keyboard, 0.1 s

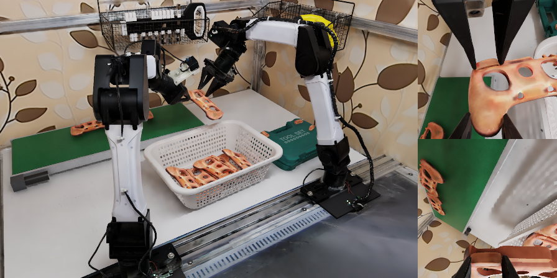R -17 427 1013, -58 80 -12, 68 41 -61, 30. L -81 423 965, 51 59 63, 53 36 -77, 29. Camera 634, 0 52 85, 100 1 0

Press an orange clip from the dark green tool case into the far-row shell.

R> a1 s1 k1 q1 j1 z27 L> x29
